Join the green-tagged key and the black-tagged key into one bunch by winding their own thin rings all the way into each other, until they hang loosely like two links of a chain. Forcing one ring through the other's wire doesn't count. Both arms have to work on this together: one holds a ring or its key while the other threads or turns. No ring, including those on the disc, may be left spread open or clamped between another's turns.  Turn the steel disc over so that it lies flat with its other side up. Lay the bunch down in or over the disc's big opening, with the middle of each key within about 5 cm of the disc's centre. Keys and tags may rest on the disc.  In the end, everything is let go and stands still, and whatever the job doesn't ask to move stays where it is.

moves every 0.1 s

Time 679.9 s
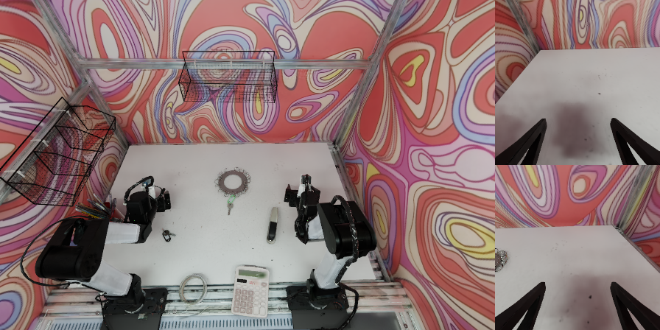C551 R557698384506529595600500493089 L404700378486544589599509511089

R490496510497497500493 L501499501497502503500
R479493521495495499493 L502498502493505506500
R471487530493493499500 L502495503491507509500
R464482533493491499492 L503488507491509511493
R464486530491491499492 L503487507490509511493
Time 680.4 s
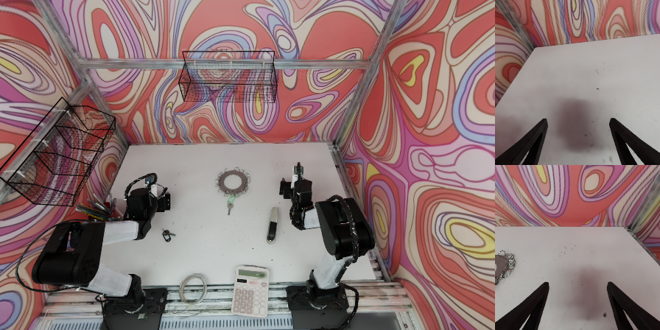C551 R550695393501535593600499500077 L405700378488551585599516504084

R464489526490491498500 L502491505489509512500
R462492524489490498492 L502494503488510512500
R459496522488489498492 L502495501487510512500
R459502520487489497500 L501493501488510512500
R457505517486489497492 L501491501489511511493
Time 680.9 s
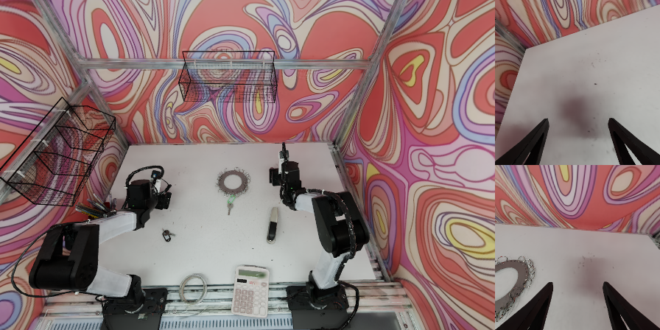C551 R535690403490545589599498512066 L406700379490562578596527490081

R455505515486489496492 L501491500489511511493
R455503513487489496495 L501491500489511510500
R454504510487488496491 L500490499489511510500
R454506508487488496492 L500491498489512510500
R454507506487489496500 L500492498488512510500
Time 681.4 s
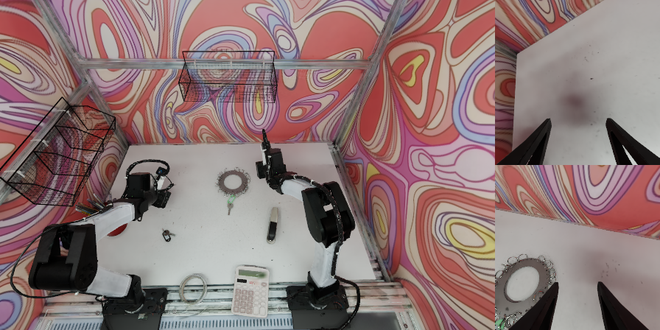C551 R518690410481557580597497525052 L407698379493572569590535473076

R453509502487488496491 L500493497488512510493
R452510498487488496491 L500494496488513509493
R454511496487488496495 L500497495487513508500
R454513493487488495492 L500500493486513508495
R454514490487488495492 L500501493486513508500
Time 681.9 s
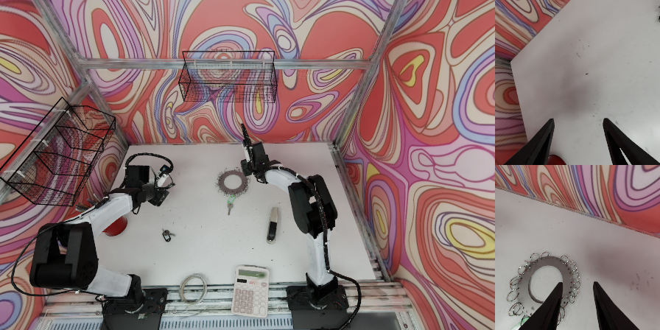C551 R500693411473568568592498539039 L408695378495579561581539456066

R455515488487488495495 L500501492486513508500
R455516485488488495491 L500500491486513507500
R456517482488488495491 L500500491486514507500
R457517480488488494495 L500500491487514506500
R471512484491491496500 L501501489485516506493
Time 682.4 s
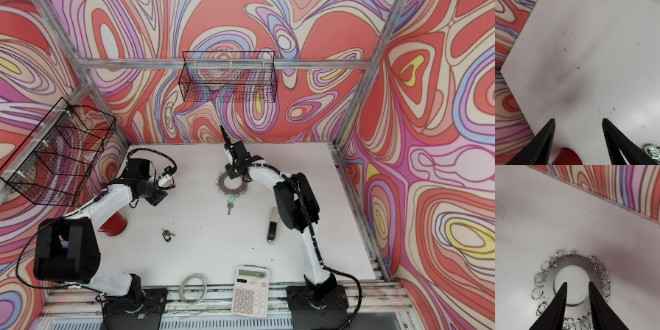C551 R485699408468577556586499550028 L409695376497586551571538441065

R485507489494495497500 L501501487483518506493
R497503493496498498500 L502501485482520506492
R498500497 L502501482481521506500
R498498499 L503503479480522505494
R497497501 L503504477480523503500
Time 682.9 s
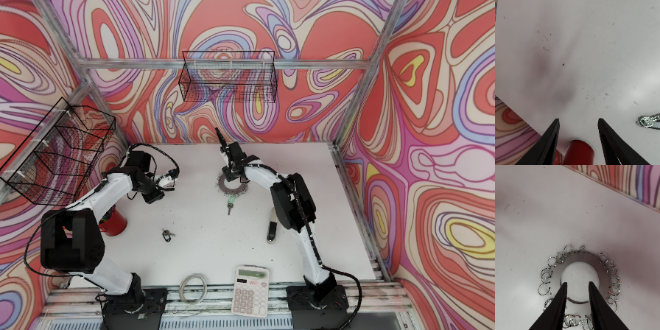C551 R481701405469580550585500553028 L410694373500594534551529419052

R497497501 L503505476479523502494
R498499500 L503505474479523501500
R499502498 L503505474479523500494
R499502498 L504505472480523499500
R499502499 L504505471480524498494
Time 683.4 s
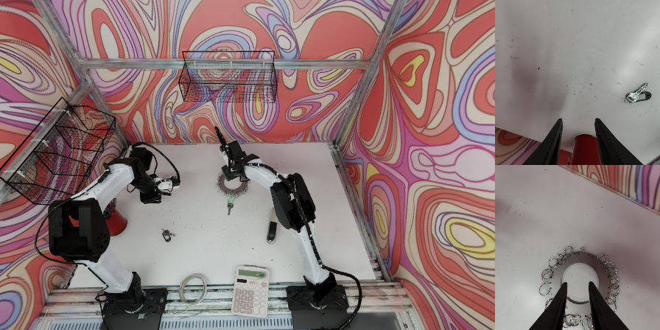C551 R481700405468581550584500554028 L411696367504599514527512404043

L505505470480524497495
L505505470479524495493
L505505470479523494500
L505505469479523493494
L505505467479523492500
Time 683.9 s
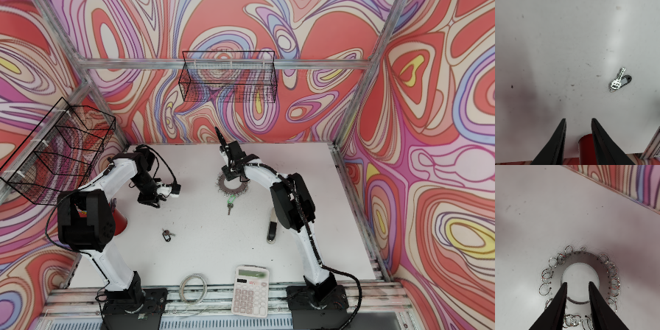C551 R481700405468581550584500554028 L412698361509599494500494400034

L506505466479523491494
L506504466479523490500
L506503467480521489493
L505502469481519488495
L505500471483515489500
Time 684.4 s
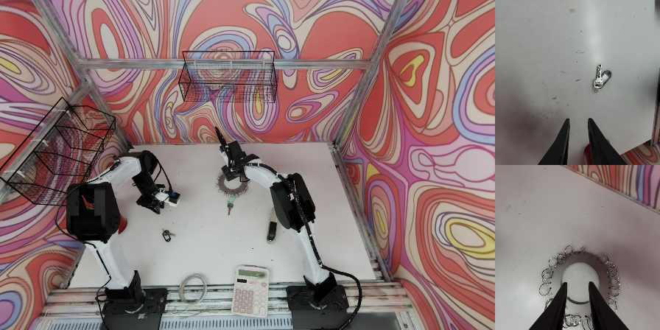C551 R481700405468581550584500554028 L414702355513596476475479405025

L504497476486511491500
L504496477486510492500
L504496477486509492500
L504498476484510491500
L505499473483510491500
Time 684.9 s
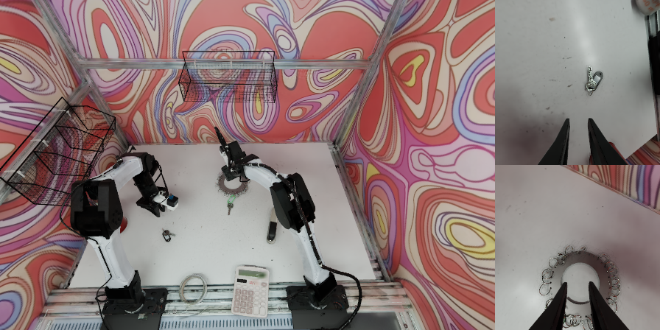C551 R481700405468581550584500554028 L414703352516593467462475411025

L504497476486507493500
L503494479488505494500
L503492481489503495500
L503492481489502496500
L502492482489501497500
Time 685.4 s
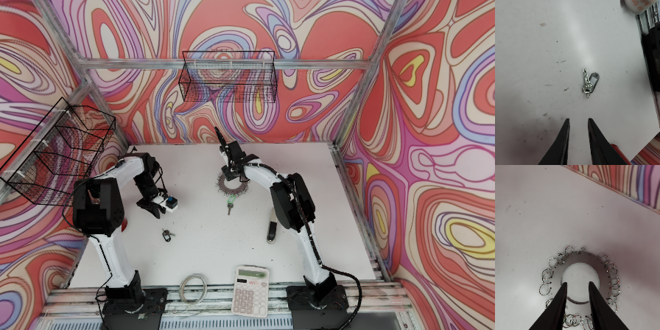C551 R481700405468581550584500554028 L415704351517592463457473414025

L502493482490500497500
L502494484490500497500
L501494486492500498500
L501495489494500499500
L501496492496500500500
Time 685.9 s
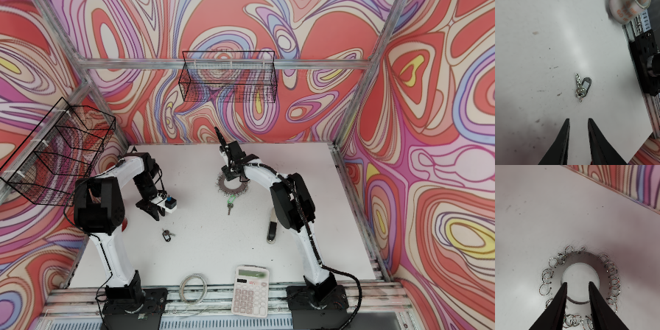C551 R481700405468581550584500554028 L415702348519588457456468416025

L500497495
L500499498
hold
hold
hold
R497506505500507500500 L501509496495499499500
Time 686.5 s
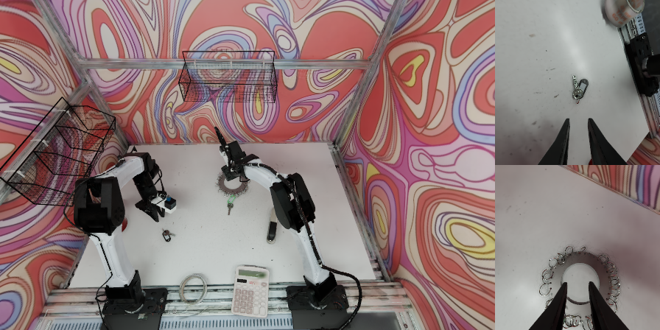C551 R481700405468581550584500554028 L415702346519587455456467417025

R493512511501514501500 L503517491490499498500
R491517516502520501500 L504523488487499498495
R490516521504524501500 L504524487487499498495
R492509525505527502500 L504519488491499499494
R495503527507529503500 L504516489494499499500
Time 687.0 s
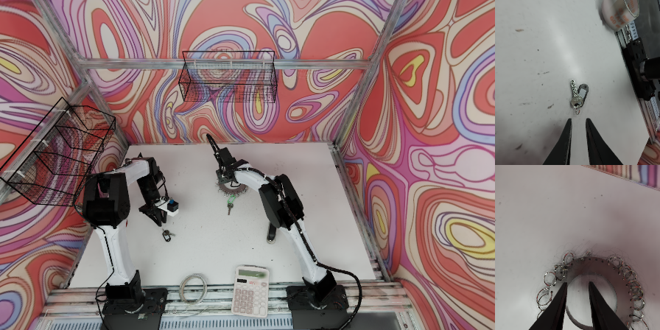C551 R475710408479581555593499537028 L416709343521580444456457421018

R498501526506526502500 L503515491497500499495
R502503520505522501500 L503515494
R506502514503516500500 L502514496499500500500
R508504510501512499500 L502511497
R507502509501508499500 L502509498
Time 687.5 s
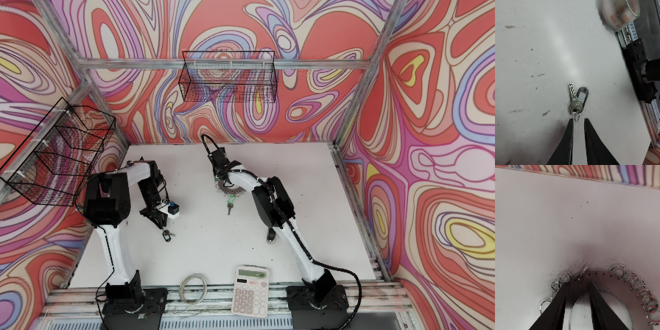C551 R473713414488578562598500519028 L416711342522579443456456422014

R504501511501506499500 L502507498
R505501508501505498500 L501507498
R506503508500504498493 L501507497
R508505507500504498493 L501506498
R507506508500503498500 L501503499
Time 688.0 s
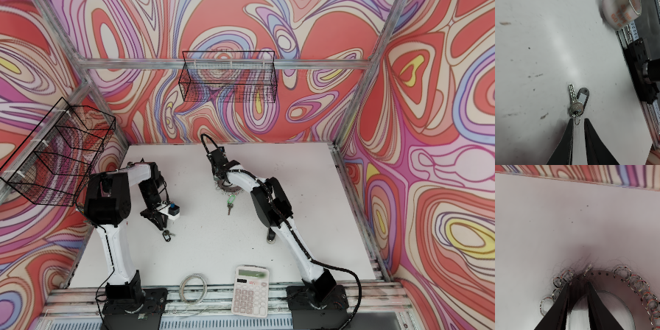C551 R472714416488577563598501517022 L417713341522579442456455422014

R508505507500503498500
R508503506500503498500
R509503505499503498500
R509503505499503498500
R509503505499503498500
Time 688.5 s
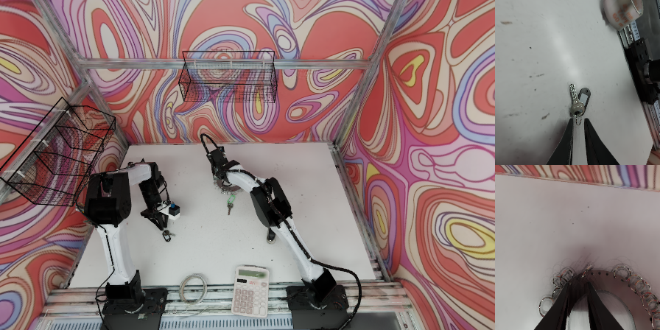C551 R472714417488577563598501517022 L417713341522579443456455422014

R509504503499503497500
R508503502499503497500
R508504501499503498500
R507503501499502498500
R506503500
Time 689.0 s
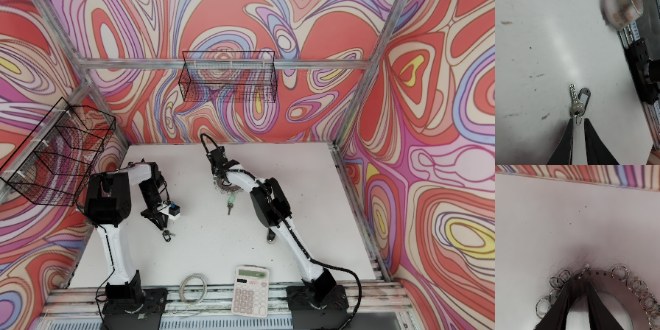C551 R473715417491577563599499516022 L417713341522579443456455422014

R504502500
hold
hold
hold
hold
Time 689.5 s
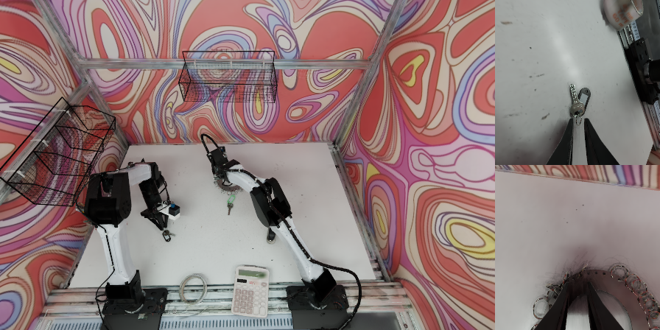C551 R474715417492577563599498515022 L417713341522579443456455422014

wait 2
R502498502 L500500499
R504497504 L500501498
R504497507502500501500 L500501498
R503497509503500501500
R500497508503499501500
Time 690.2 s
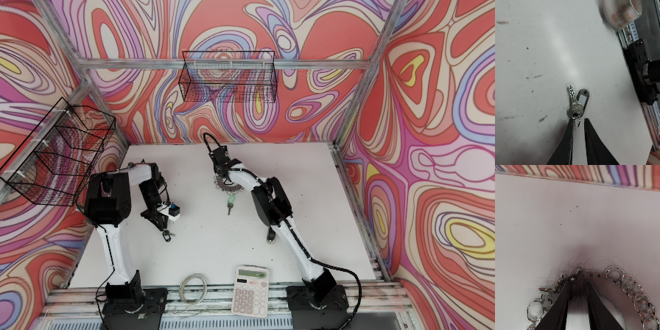C551 R476715419493577563599498514022 L417713341522578442456455422014

R496497508504499501500
R493497510506498501500
R493497510506498501500
R493497509505498501500
R494497506504498501500
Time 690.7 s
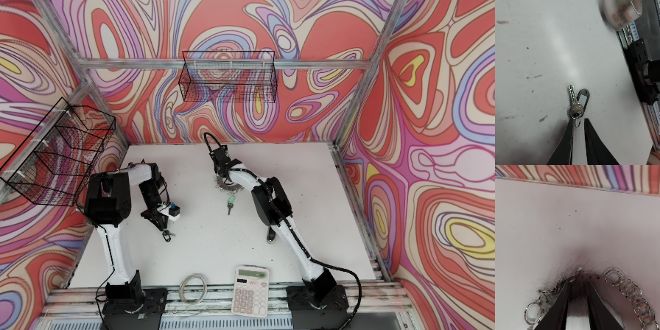C551 R476715420493576565599498514022 L417713341522579442456455422014

R494498505503498501500
R494498505503499501500
R494498504503499502500
R495498504502499501500
R496498502
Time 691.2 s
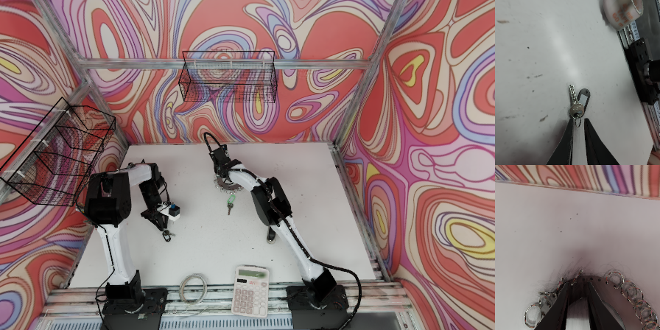C551 R475715421492575566599498514022 L417714341522579442456455422014

R497498501
R498498500
R498498499
R498498499
R498498500
R499498500
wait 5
R499497501500500501489 L500499500
R499496502500500501489 L500498501
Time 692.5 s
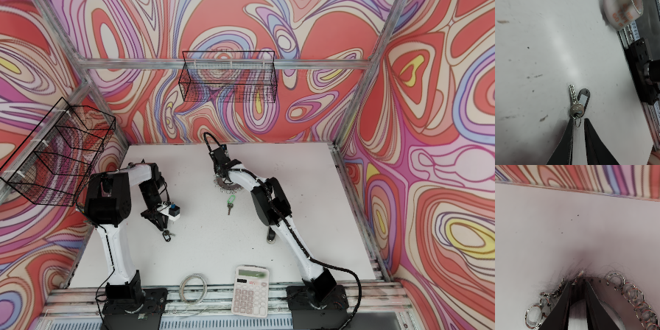C551 R475715422491574567599499514014 L417714341522579442456455422014

R499496504500500501493
R499498505
R500502503
R503504500
R504505498
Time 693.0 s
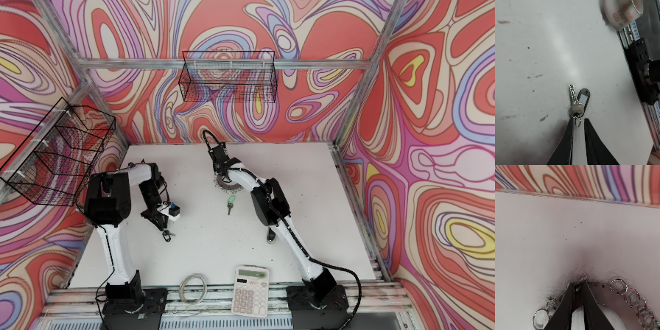C551 R473713424490573567599500515011 L417713341522579442456455422014

R504504499
R504503499
R504503499
R503503500
R503502500
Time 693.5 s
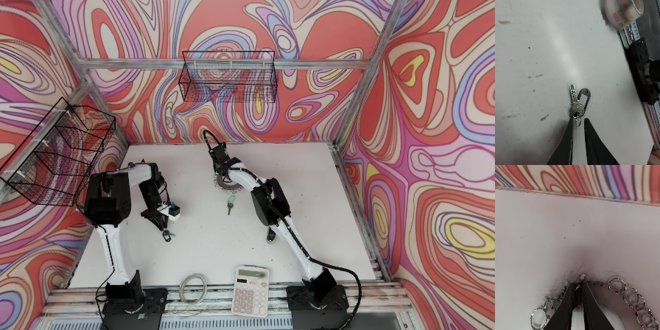C551 R474714423491574567599499515011 L417713341522579443456455422014

hold
hold
hold
hold
R500501500500500500489 L500500499
R500501500500500500489 L500500499
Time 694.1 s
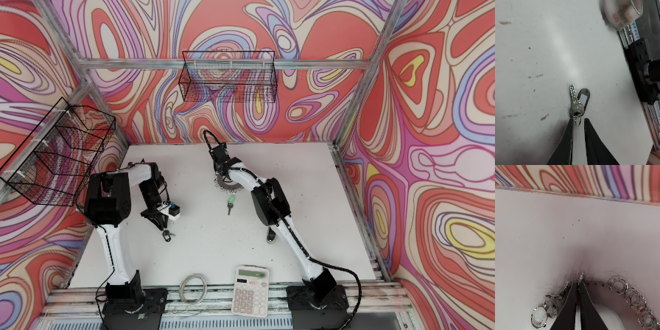C551 R474714423491574566599499514003 L417713341522579443456455422014

hold
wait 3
R500491498501498500498
R501482497502495500498 L500501500
R502472496503493500498
R503462493504492501498
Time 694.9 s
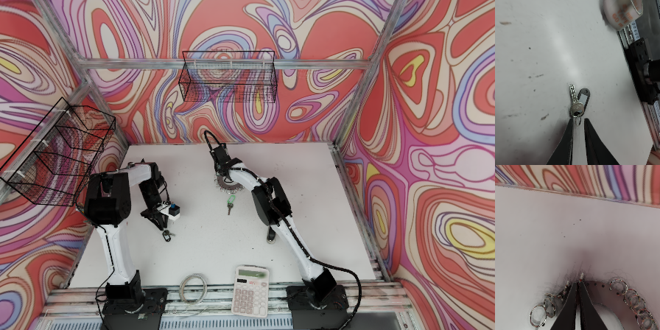C551 R475714423489574566598498518002 L417713341522579443456455422014

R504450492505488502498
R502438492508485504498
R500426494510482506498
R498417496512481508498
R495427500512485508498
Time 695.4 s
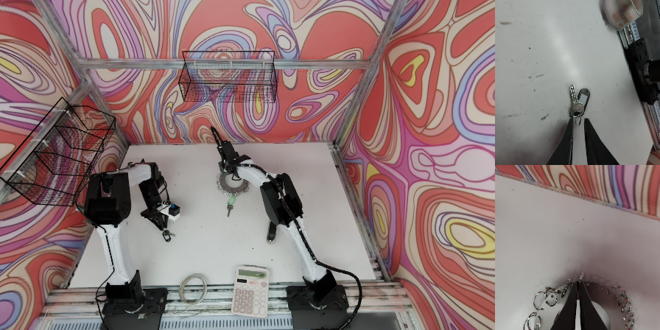C551 R479703418479575563594498534001 L417713341522579443456455422014

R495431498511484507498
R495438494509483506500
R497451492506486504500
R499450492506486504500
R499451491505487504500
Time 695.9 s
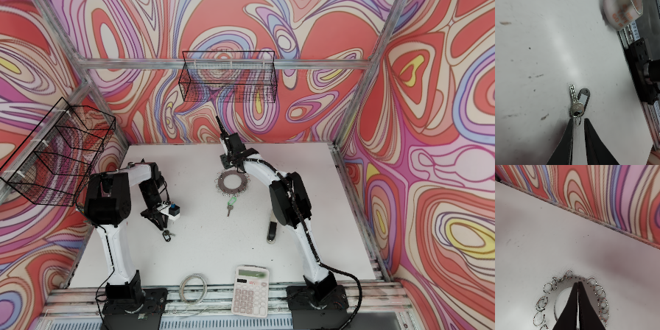C551 R479691418466570562587499548000 L417713341522579443456455422014

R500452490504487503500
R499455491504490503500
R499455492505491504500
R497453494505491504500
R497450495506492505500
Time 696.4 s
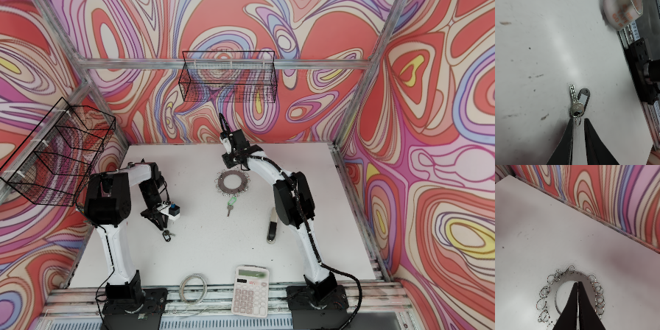C551 R480688416460572557582500557000 L417713341522579443456455422014

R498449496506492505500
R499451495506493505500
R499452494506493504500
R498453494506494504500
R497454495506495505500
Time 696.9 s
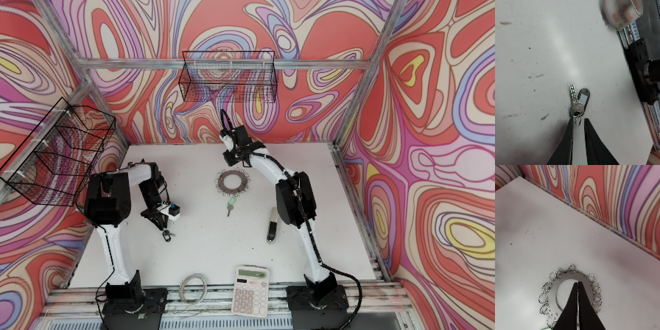C551 R480685416456572554578501562000 L417713341522579443456455422014

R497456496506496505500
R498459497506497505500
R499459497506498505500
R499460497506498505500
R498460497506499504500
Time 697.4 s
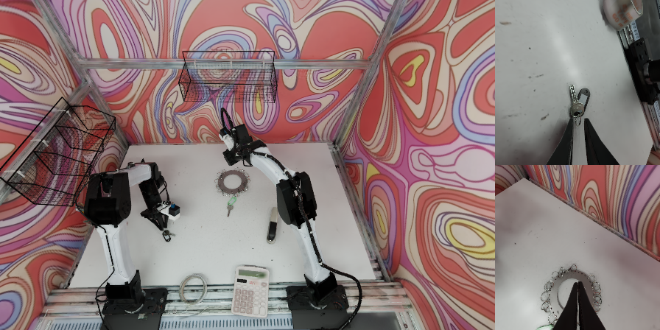C551 R480682415454571554577501564000 L417713341522579443456455422014

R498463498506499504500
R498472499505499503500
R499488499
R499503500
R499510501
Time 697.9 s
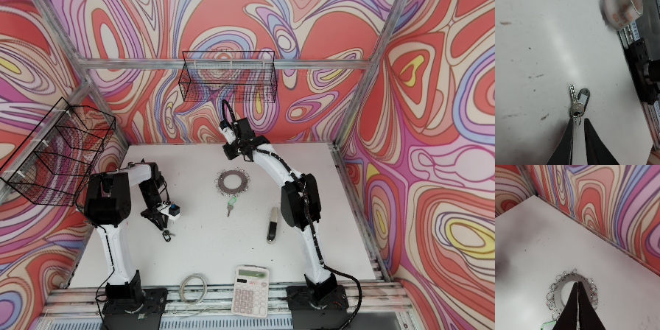C551 R479672415451566557576501565000 L417713341522579443456455422014

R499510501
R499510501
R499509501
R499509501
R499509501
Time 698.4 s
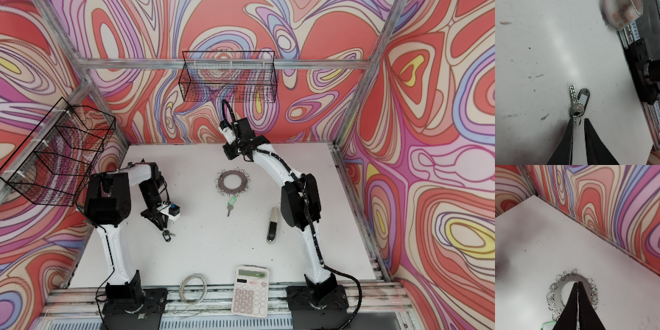C551 R479672415451566557576501565000 L417713341522579443456455422014

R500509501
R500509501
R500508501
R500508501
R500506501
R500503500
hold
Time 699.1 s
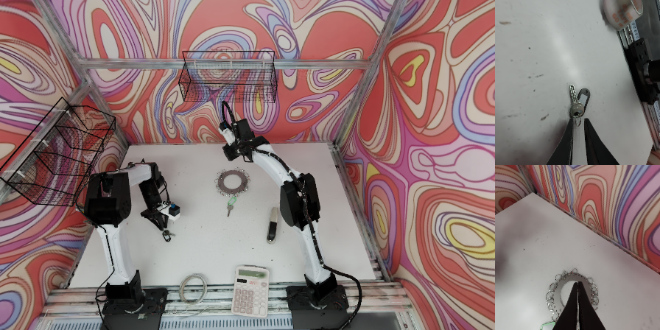C551 R479674415451567556576501565000 L417713341522579443456455422014

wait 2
R504512491496502497514
R508524482492504494508
R509522483492505494505
R510518479491506493500
R509514475491506493505
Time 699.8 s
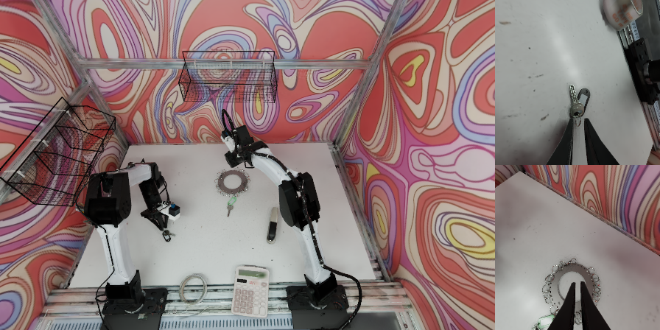C551 R482685411459575552579501562007 L417713341522579443456455422014

R508510476492505494506
R510511473490506493510
R510505475492506494507
R510504475492506494500
R508500478494505495500
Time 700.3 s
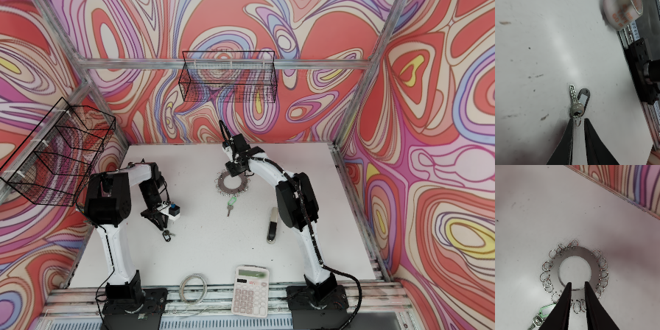C551 R485696404468584544582501558017 L417713341522579443456455422014

R507494481495504496507
R507492483496504497507
R507493483496504497500
R506494482496503497500
R505491484497503497500
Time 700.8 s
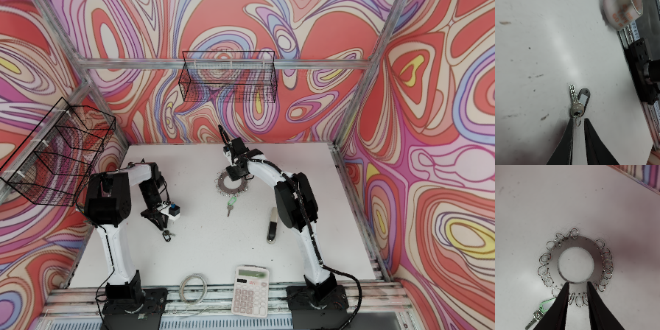C551 R487700400472587540583501555023 L417713341522579443456455422014

R504490485497503497500
R505490485497503498500
R505491485497503498500
R505491486497502498500
R504487488
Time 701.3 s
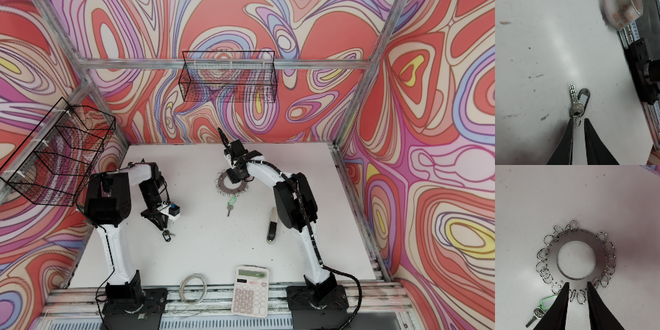C551 R488702398475589538584501553023 L417713341522579443456455422014

R502485490
R502484490
R502484491
R502484491
R501484493
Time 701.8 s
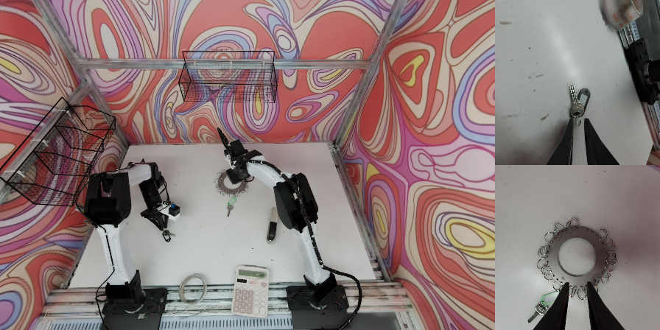C551 R488701397476590537585501553023 L417713341522579443456455422014

R501487495
R501493498
hold
R500503500
R500503501
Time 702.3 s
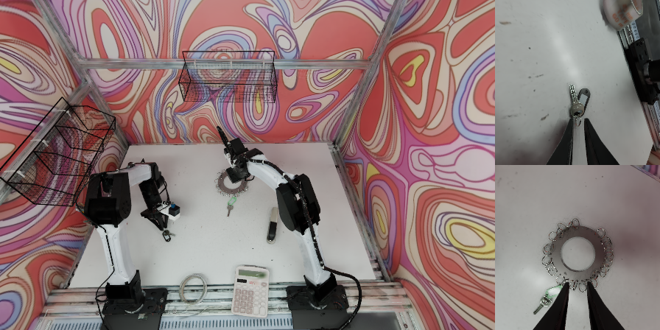C551 R488697396476590537585501553023 L417713341522579443456455422014

R499502501
R499502501
R499502501
R499502501
R499502501
R499502501
R499502501
R499502501
R499502501
R499502501
R500502501
R500502501
R500502501
R499502501
R502510494498505497500
R505519487495509493500
R507527481493513490500
R511535476490515488500
R513532479490513490500
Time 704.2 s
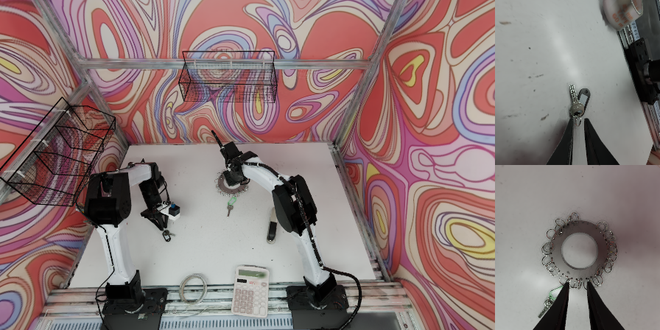C551 R487701392485592537590497544023 L417713341522579443456455422014

R517532480490513489500
R518529482491512490500
R515526483492510491500
R512525486493507492500
R512525488494504494500
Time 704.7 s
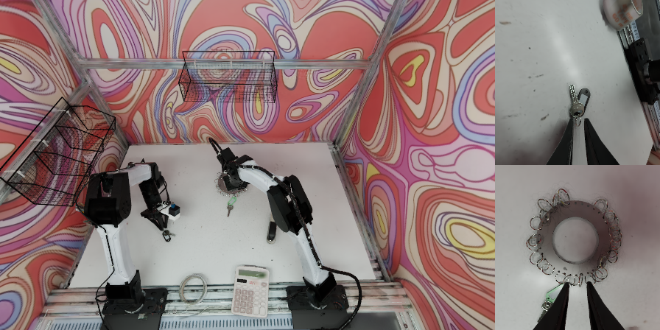C551 R489707389494594533594494535023 L417713341522579443456455422014

R511521490495503495500
R510520492496502495500
R508518496497502496500
R507518497497501496500
R507520498497501496500
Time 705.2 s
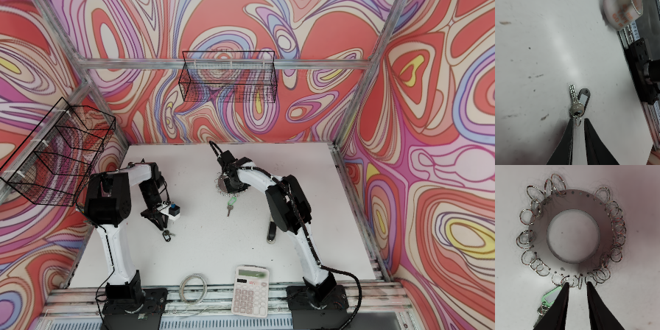C551 R490710388496595532594493534023 L417713341522579443456455422014

R507520498497501497500
R507518499498501497500
R508515498498501497500
R508513497498501497500
R509512496497501497500
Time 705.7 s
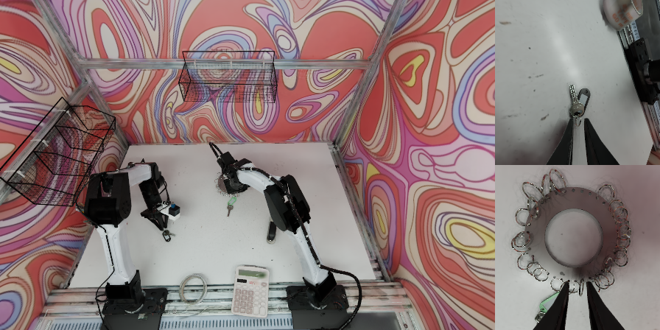C551 R490712389496595532594493534023 L417713341522579443456455422014

R509512496497501496500
R509512496497501496500
R509511496497501497500
R507508496498501497500
R504503498
